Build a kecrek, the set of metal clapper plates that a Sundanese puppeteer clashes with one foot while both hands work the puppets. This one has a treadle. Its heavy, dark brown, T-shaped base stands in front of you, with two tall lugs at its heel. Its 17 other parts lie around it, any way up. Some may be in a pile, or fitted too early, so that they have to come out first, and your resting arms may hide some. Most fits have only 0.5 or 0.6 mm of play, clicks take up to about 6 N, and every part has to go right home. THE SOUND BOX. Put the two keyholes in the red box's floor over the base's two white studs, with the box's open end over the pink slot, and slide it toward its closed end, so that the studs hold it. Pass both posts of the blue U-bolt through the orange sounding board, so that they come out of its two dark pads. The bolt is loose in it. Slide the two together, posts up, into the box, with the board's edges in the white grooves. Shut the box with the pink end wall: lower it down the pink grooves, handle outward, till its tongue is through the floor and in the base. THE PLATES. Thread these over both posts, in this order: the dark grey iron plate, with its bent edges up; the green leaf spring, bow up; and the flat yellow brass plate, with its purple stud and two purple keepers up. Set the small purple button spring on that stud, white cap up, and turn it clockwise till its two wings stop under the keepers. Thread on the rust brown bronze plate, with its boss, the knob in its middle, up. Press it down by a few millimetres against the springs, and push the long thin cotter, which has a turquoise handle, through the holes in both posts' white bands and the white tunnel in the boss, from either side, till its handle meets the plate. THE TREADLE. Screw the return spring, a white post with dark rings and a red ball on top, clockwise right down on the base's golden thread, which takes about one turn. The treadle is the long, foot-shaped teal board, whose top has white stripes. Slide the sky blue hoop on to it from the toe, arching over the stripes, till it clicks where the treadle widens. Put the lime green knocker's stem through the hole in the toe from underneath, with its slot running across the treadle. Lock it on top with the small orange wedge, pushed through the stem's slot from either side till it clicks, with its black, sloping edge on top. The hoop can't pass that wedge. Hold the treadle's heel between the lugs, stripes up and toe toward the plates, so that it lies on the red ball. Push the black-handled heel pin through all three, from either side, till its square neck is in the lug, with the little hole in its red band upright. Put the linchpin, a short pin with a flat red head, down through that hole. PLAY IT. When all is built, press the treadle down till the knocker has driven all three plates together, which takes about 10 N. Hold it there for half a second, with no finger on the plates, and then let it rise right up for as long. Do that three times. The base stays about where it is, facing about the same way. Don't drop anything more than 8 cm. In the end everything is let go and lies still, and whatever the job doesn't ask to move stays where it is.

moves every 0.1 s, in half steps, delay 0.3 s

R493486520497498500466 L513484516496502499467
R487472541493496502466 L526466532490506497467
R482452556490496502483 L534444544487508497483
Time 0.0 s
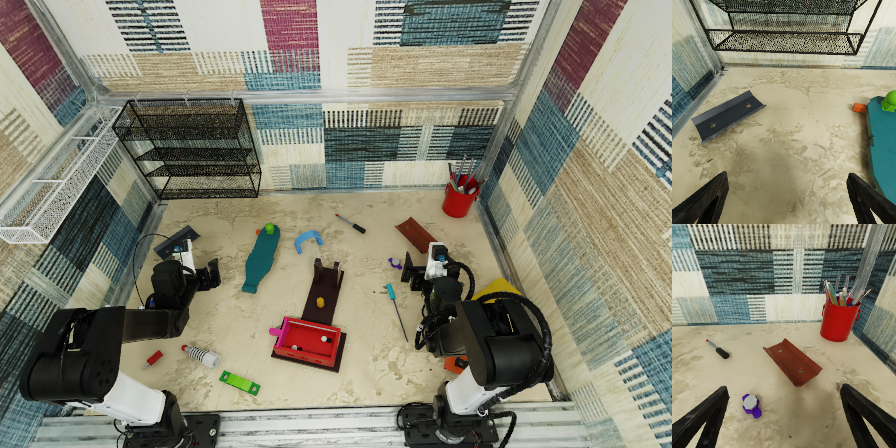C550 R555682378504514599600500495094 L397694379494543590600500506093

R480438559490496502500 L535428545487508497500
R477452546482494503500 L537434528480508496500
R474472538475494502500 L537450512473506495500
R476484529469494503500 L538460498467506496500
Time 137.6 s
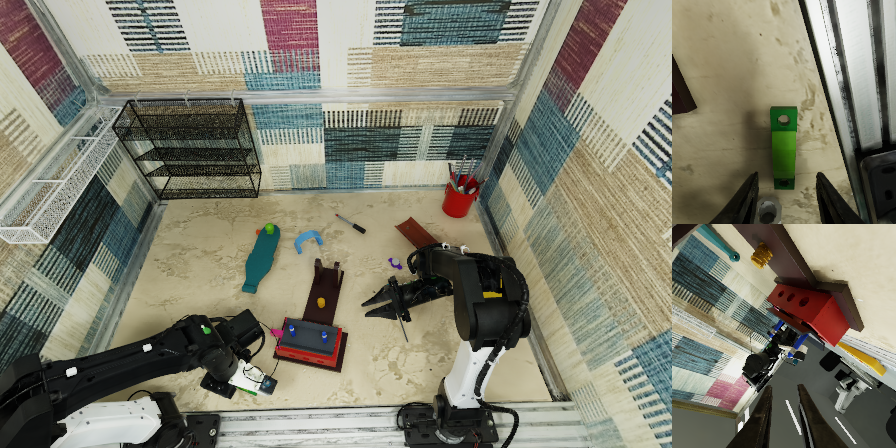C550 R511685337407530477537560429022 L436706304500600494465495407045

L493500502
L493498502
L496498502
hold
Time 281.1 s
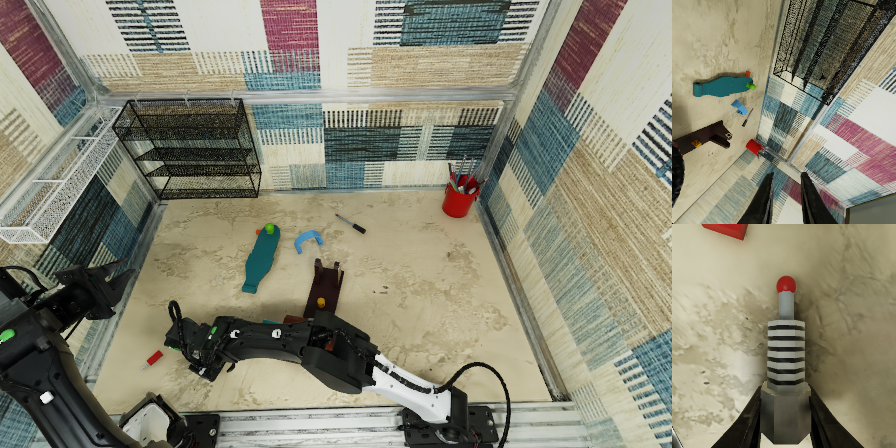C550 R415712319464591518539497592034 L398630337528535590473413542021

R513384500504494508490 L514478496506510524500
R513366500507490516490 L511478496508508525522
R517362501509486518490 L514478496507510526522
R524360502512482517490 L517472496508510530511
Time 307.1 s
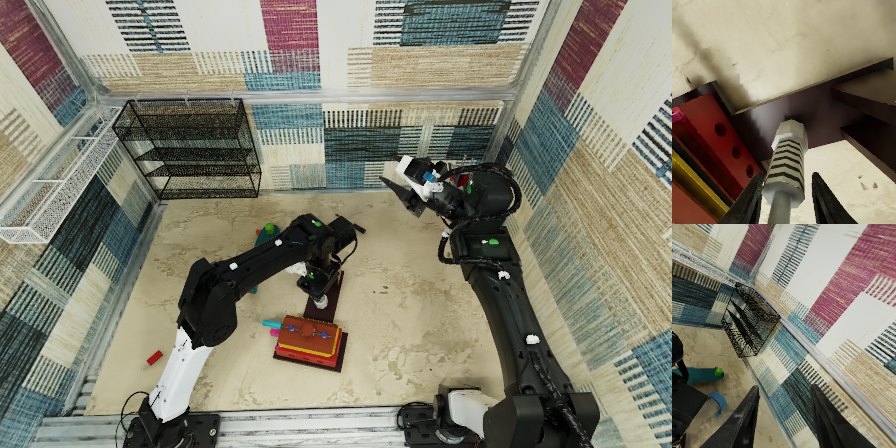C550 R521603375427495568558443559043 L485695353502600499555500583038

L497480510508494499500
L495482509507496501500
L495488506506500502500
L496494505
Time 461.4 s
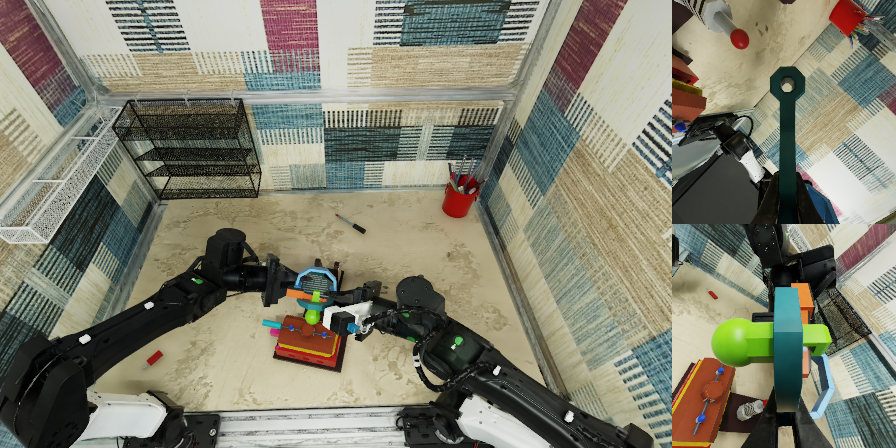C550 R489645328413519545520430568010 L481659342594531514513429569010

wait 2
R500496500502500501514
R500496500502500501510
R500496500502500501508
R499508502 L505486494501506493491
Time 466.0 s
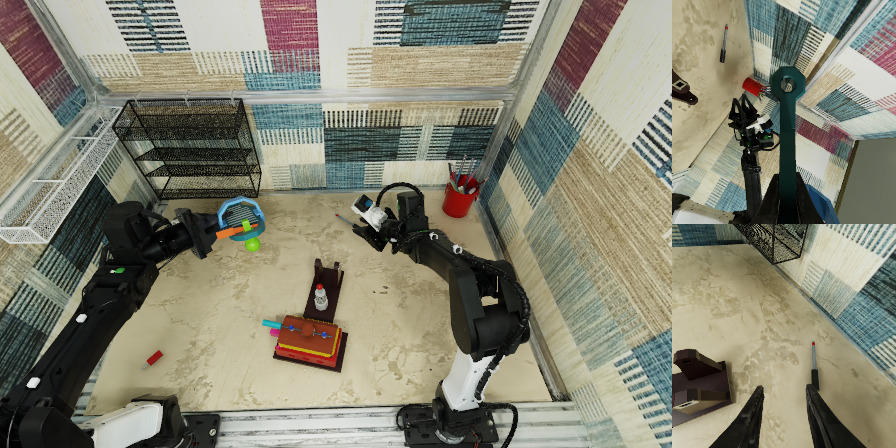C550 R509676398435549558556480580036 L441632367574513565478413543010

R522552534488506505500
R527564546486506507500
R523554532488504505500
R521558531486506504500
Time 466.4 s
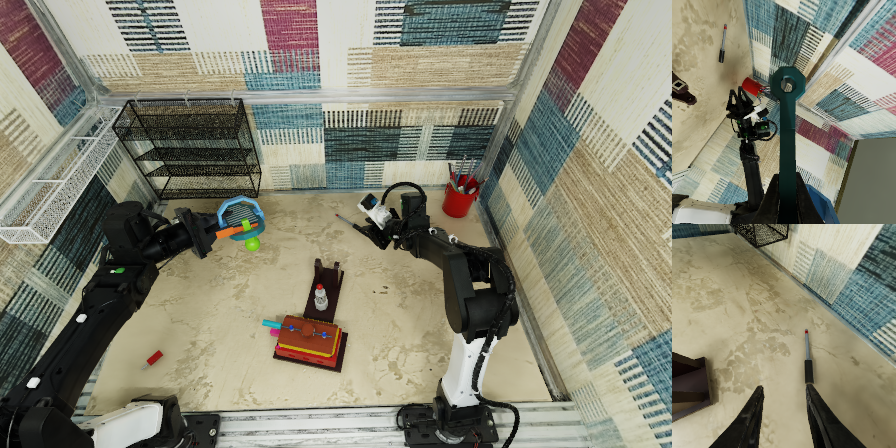C550 R514684404437551558560486578036 L441631368574513566477412543010

R516556531488504505500
R518560538488506505500
R515560528488504505500
R505554522489504504500
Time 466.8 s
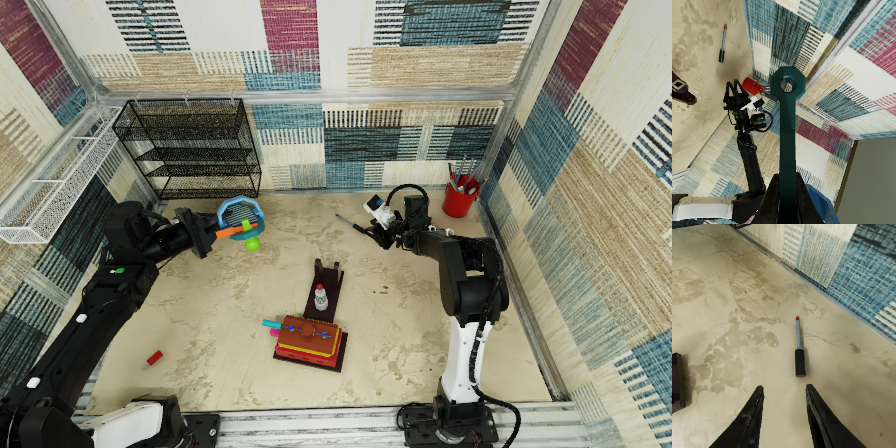C550 R518694411439553558564491576036 L441631368574513566477413543010

R492540522492500504500
R486532523495500503500
R486530520
R484530513494500501500
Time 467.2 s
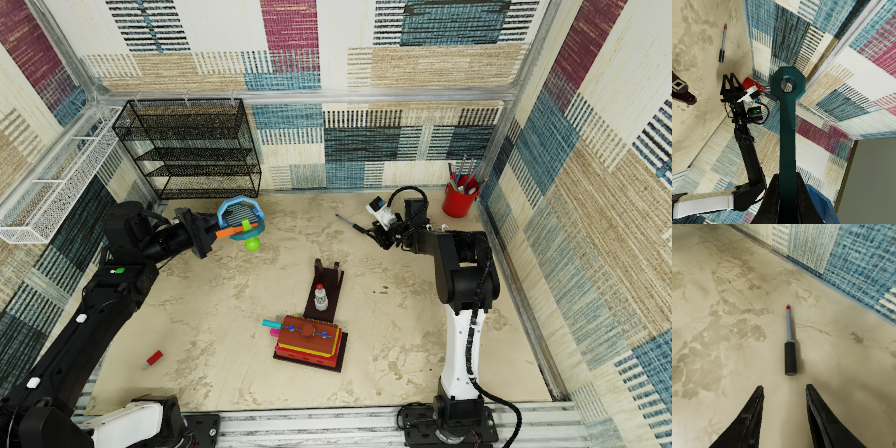C550 R520702416440555558567496574036 L441631368574513566477413543010

R484530510494498501500
R485530508493498499500
R487532510493500499500
R488532508493500499500
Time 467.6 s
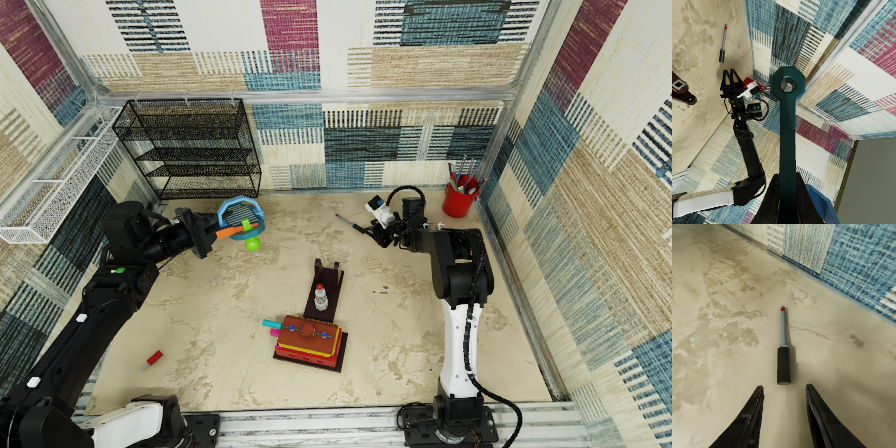C550 R519704419439554559568496574036 L441632368574513566477413543010

R489532504493500499500
R492528501493500499500
R494522501494500498500
R494520501494500498500
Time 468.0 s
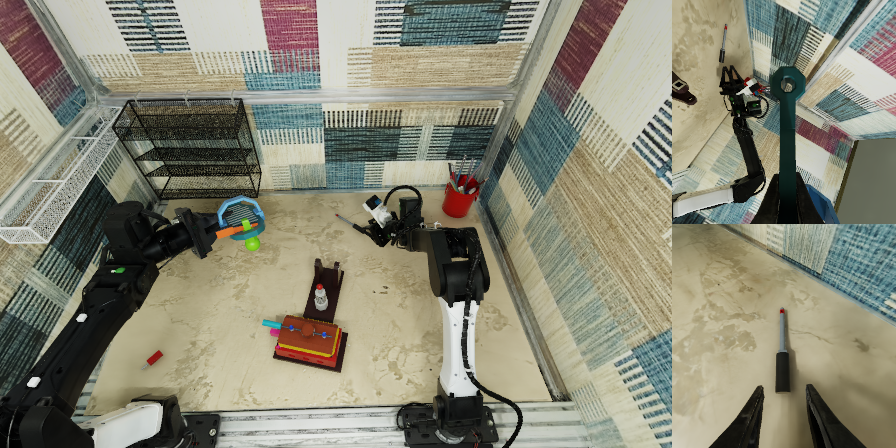C550 R518706421439554558568497574036 L441632368574513566477413543010

R494520501
R496520499494500498500
R497520497493500499500
R499518494493500499500
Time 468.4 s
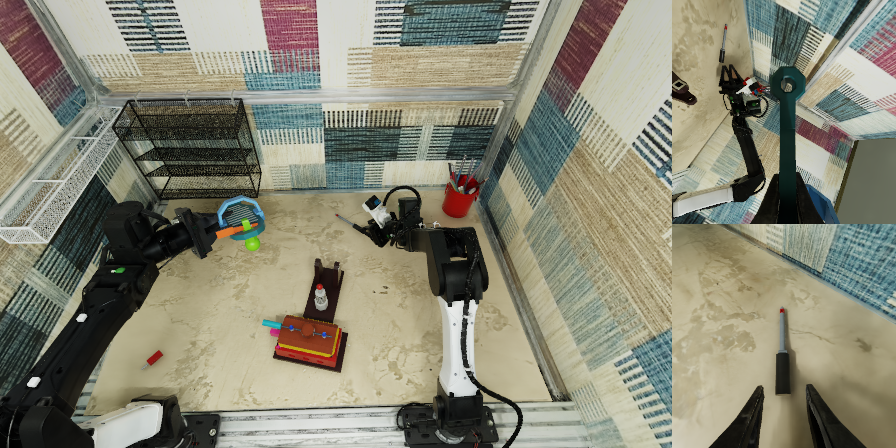C550 R518706421439554558568497573036 L441632368574513566477413543010

R501510496
R500504497
hold
hold
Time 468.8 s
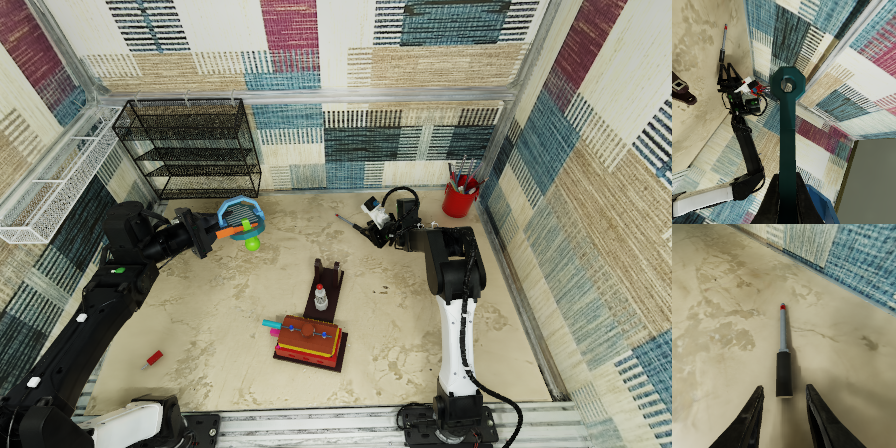C550 R517709421439555557568498574036 L441632368574513566477413543010

hold
hold
R492508506
R484514513
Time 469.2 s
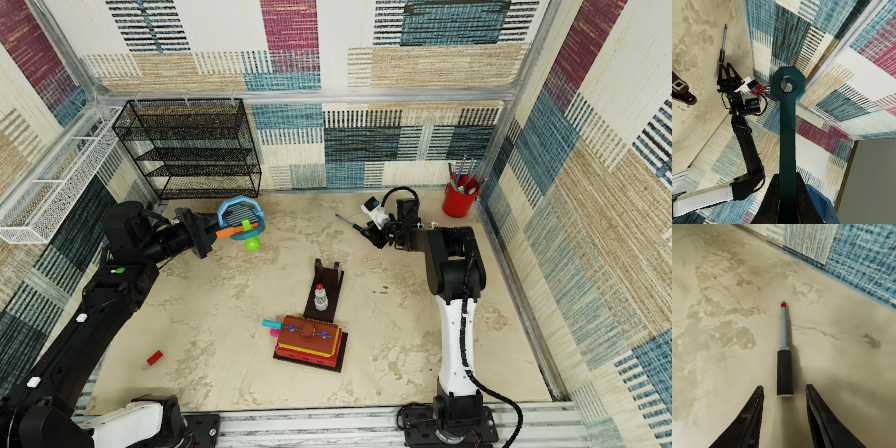C550 R517709421439556557568499574036 L441632368574513566477413543010

R480518517503498500500
R483516514
R488510514
R490502515
R490498518
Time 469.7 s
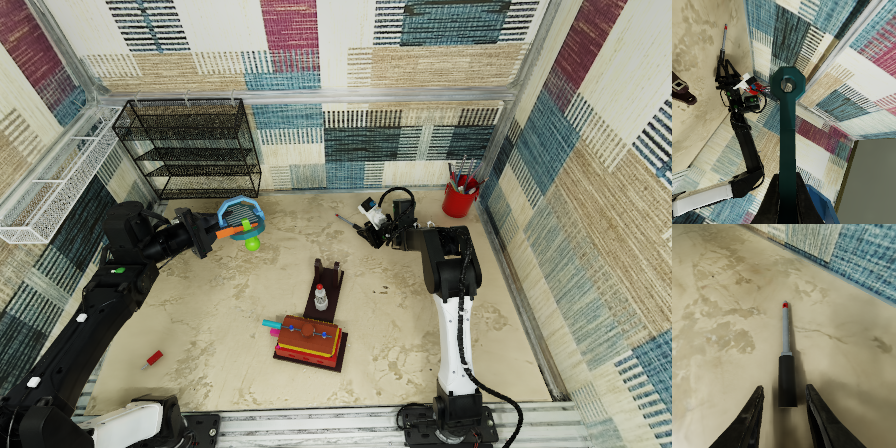C550 R515711422439556556567499574036 L441632368574513566477413543010

R489500517
R489502517
R493502515
R497500510
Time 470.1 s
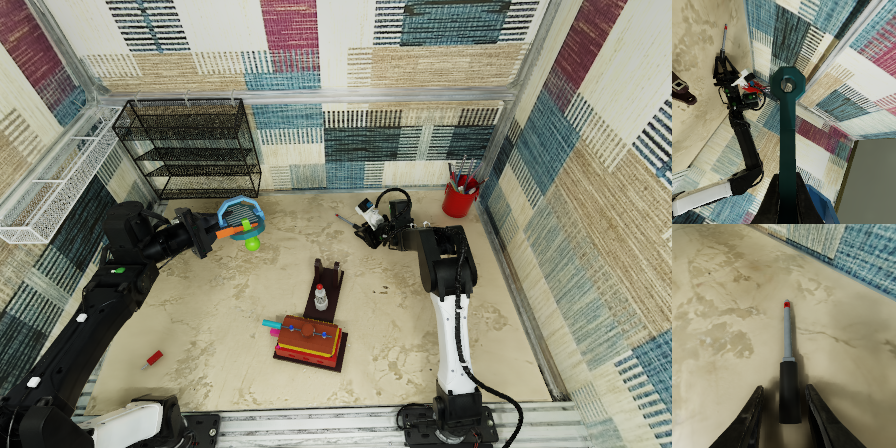C550 R513714424439557555567500574036 L441632368574513566477413543010

R499500504
R502500504
R500500503
R500500503503502500464
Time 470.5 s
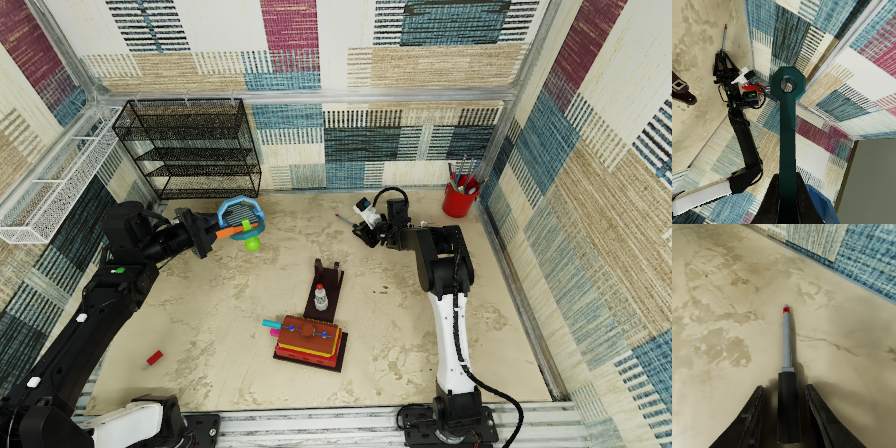C550 R511714425439556556567499574036 L441632368574513566477413543010

R500500503502502501464
R499500502502500501486
R500500500500500500486
R498500499500500500486
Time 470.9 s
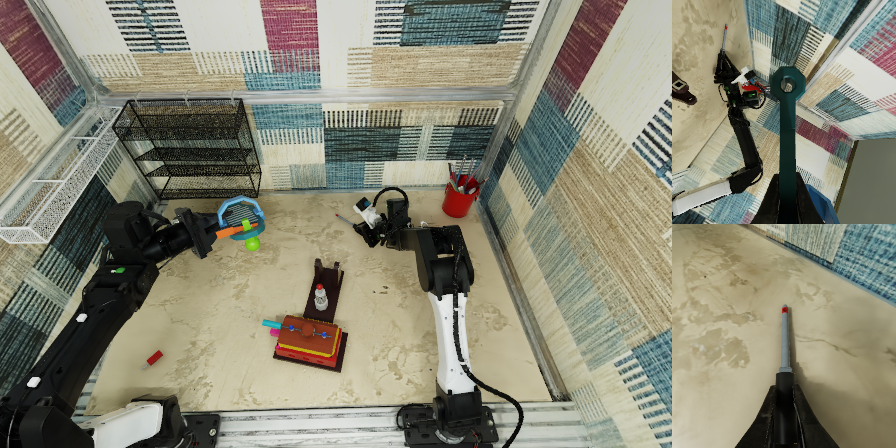C550 R512714426439556557567498574015 L441632368574513566477413543010

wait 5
R503478500 L525516505500512500491
R504456498 L551532511502522501491
R504440498 L562540516503528500491
R519430477498492496490 L572542511506534499491
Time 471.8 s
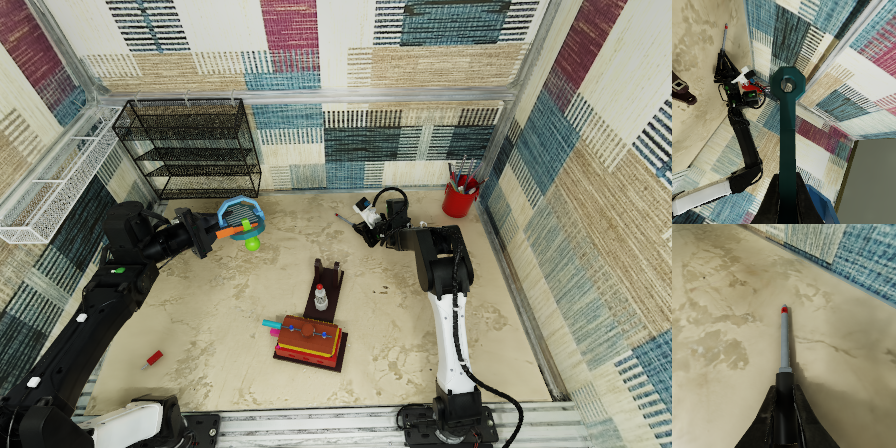C550 R511714426439555557567498574015 L441632368575513565477413543010

R533422457499486492490 L570534506511534499491
R541418448502482491490 L568526502515534497491
R548438430501476490490 L569528495517534498491
R548464418498472490490 L569532490518534497491
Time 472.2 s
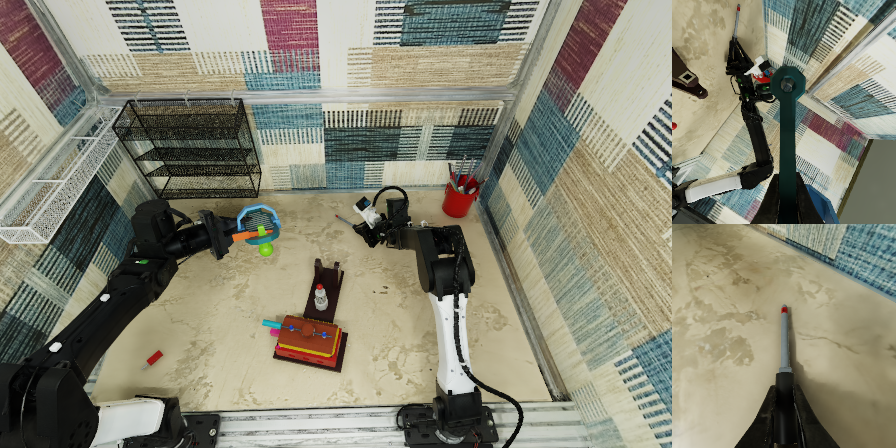C550 R512712424439558554567500574015 L450641370583516554483415551010

R543484408495468491490 L568534487517534496491
R536488400495466496490 L568538481515534497491
R532478396498464499490 L566540477514534496491
R529468399500464500490 L565540476515534494491
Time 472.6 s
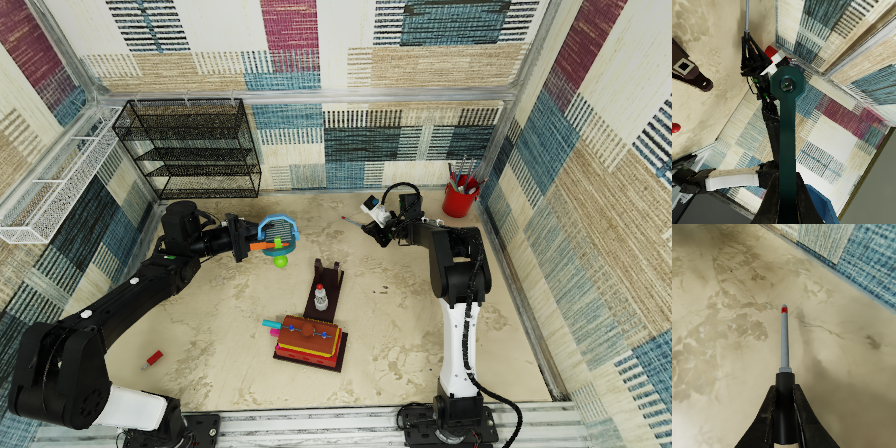C550 R519706416438561549561497580015 L461648370591513539490415551010

R526458400503466505490 L562544469515534494491
R521456397504466508490 L559546466515534494491
R519460393502468510490 L556544464514532496491
R516458393503468513490 L546550470512526495491
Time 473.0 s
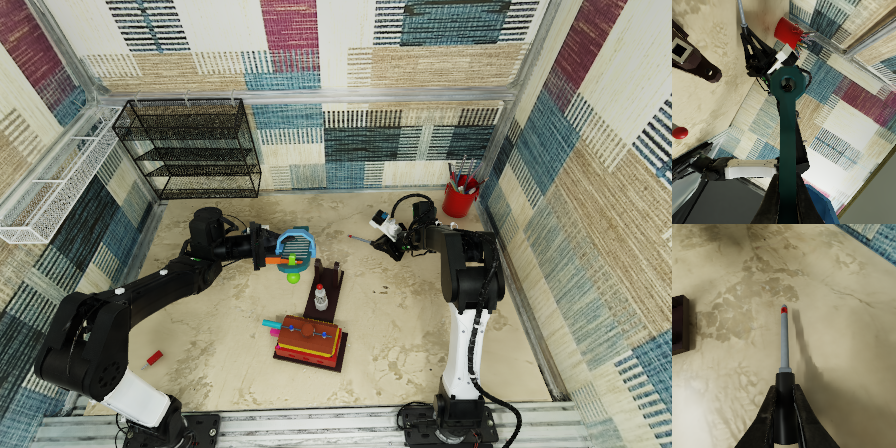C550 R525707402434565538549499587015 L472657367597511523497414552010

R513454391504470517490 L533560476512522495491
R510452391504472517490 L525566479511518496491
R498448397506474521490 L516554487511512496491
R487448406506476521490 L509534492511508496491
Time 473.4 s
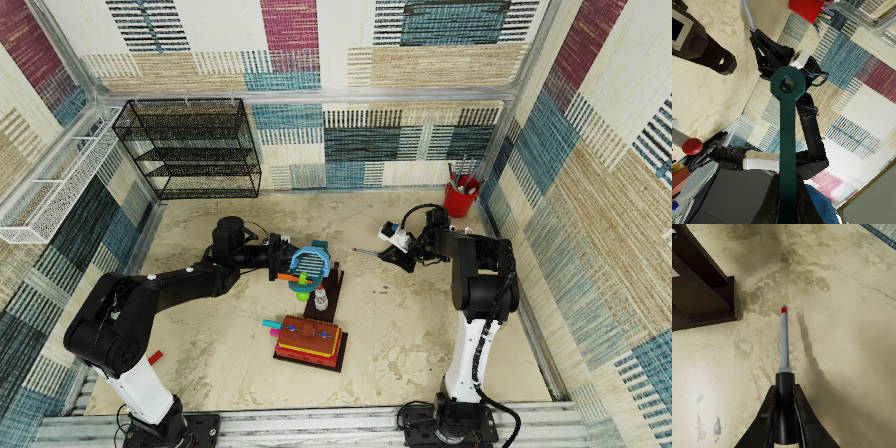C550 R529705391430564531540499592015 L480665363599509510503414550010

R481452417506480521490 L504518495512504495491
R482454428505484519490 L501514496511502496491
R488460446504488517490 L501512496507502498491
R483464465501492514490 L501508496
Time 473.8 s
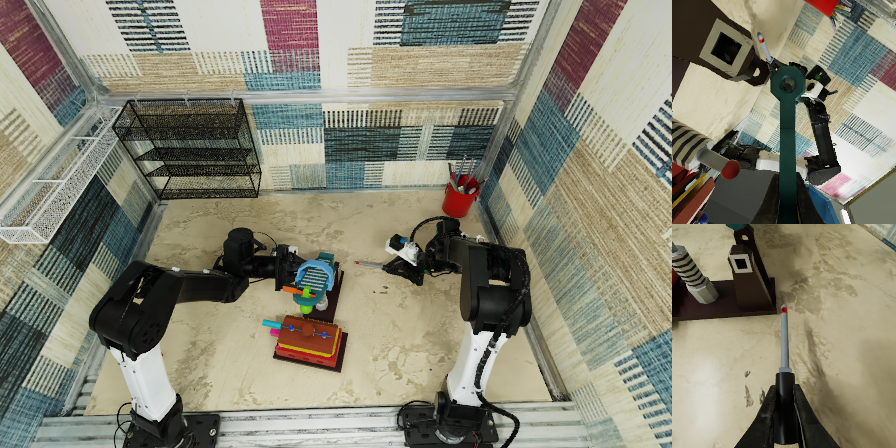C550 R530701378423559525530499595015 L483676361600509504505414550010

R476470475500494513490 L503504497
R473472480498496512490 L503504497
R472472484499498510490 L503504497
R472470487499498510490 L503506497
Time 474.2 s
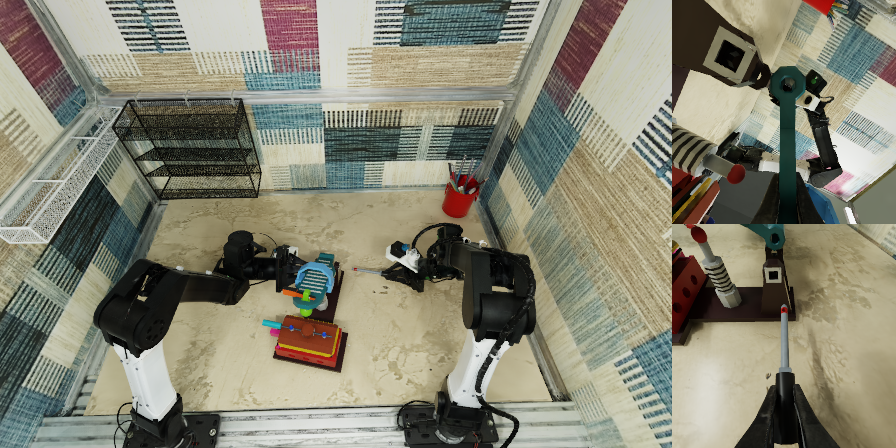C550 R528699371420555522524497597015 L483678361600507504504412547010

R473470488499498510490 L501504496
R475472489498500509490 L500504497
R479474488498500509490
R487474487498500509490
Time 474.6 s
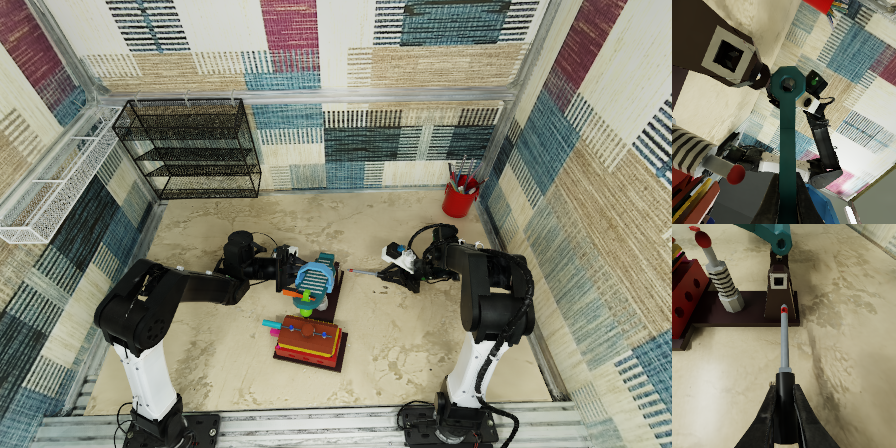C550 R525699371419555521523497597015 L483678361600507504504412547010

R495474488498500509490
R496474486496500507490
R494476485496498507490
R494476485496498507490
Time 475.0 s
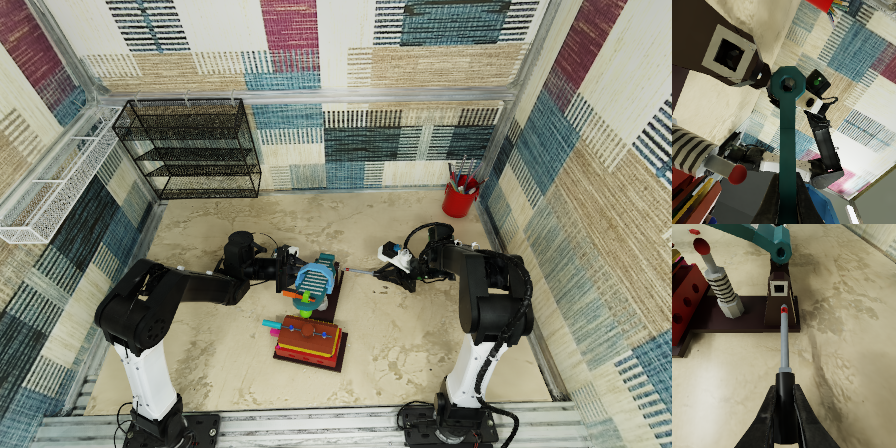C550 R523698371419554521523497597015 L483678361600507503504411546010

R496478486498498506490
R496484489
R498492493
R501500496
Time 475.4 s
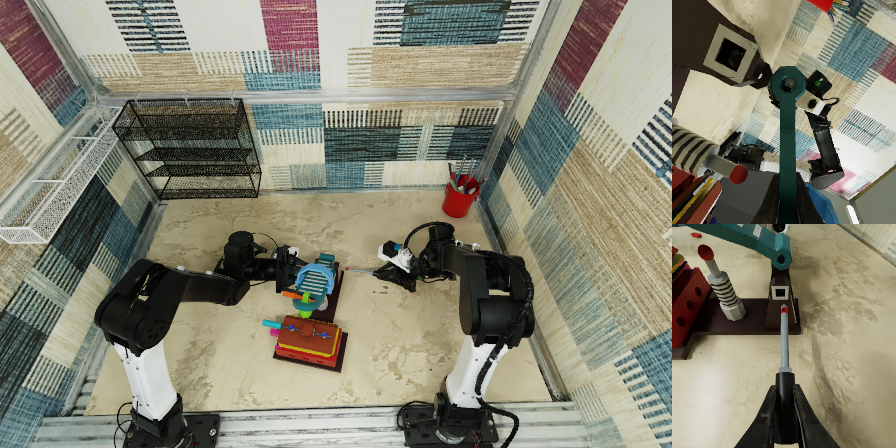C550 R523697370418553521523497597015 L483678361600507503505411546010

hold
hold
hold
hold
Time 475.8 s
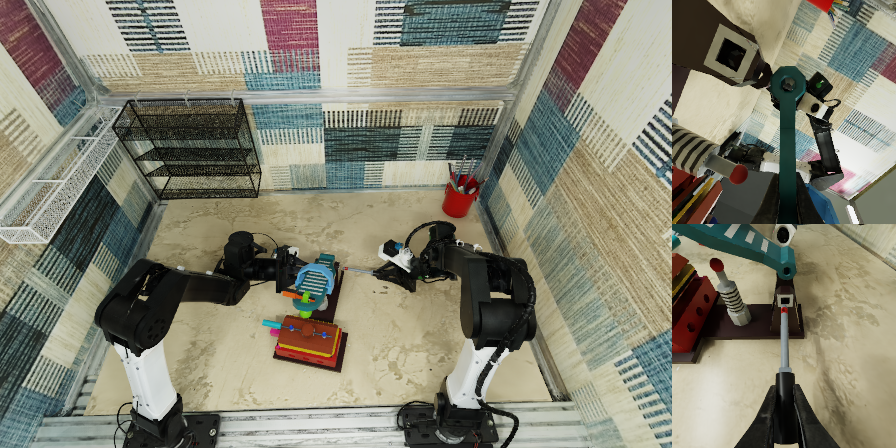C550 R522695369417552520523499597015 L483678361600507503505411546010

L501500498500498503491
L503500497501496506491
L503506497
L503508500
hold
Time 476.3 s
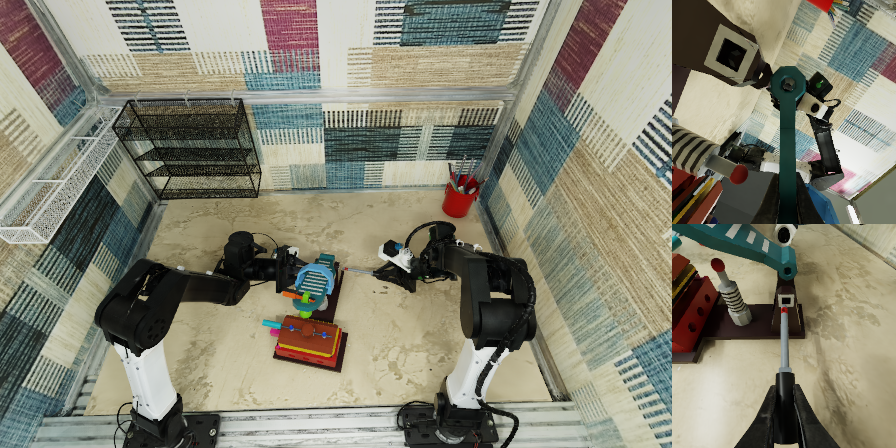C550 R522695369417552520522499597015 L483679360600507503505411546010

hold
L502502501
hold
L500502503
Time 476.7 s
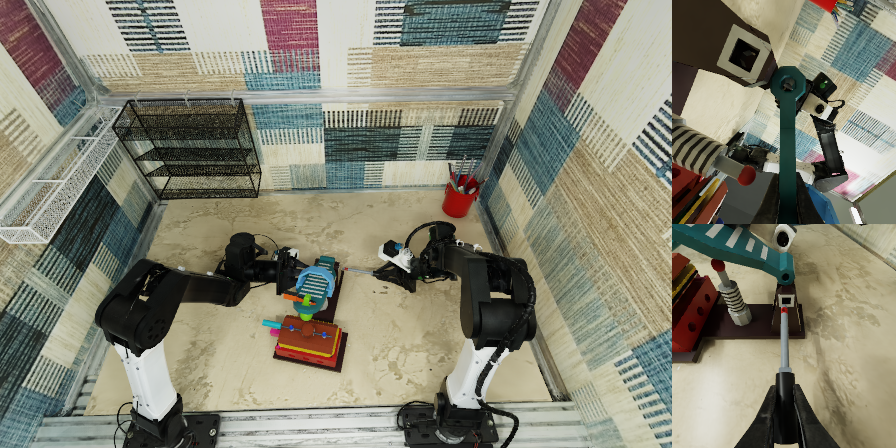C550 R522695369417552520522499598015 L483680360600508503506411545010

L498502506
L500502503
L502498501498500499491
hold
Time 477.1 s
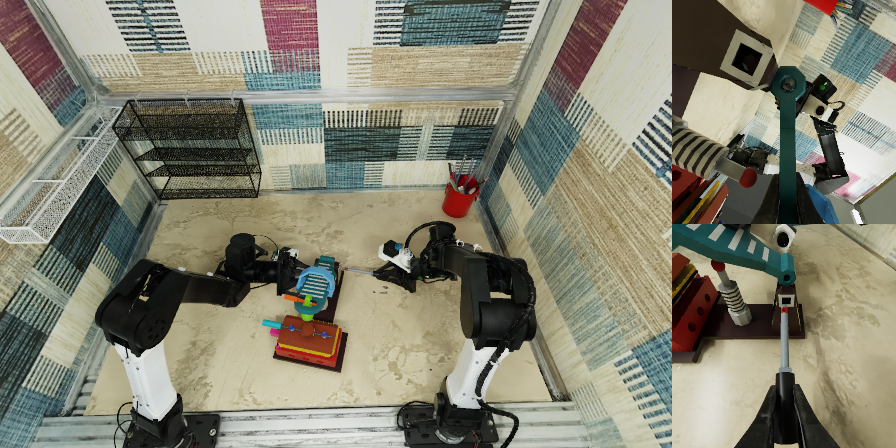C550 R522695369417552520522499598015 L483681360599509504506411545010

L497498503
L497500503
L497502503
L497504503
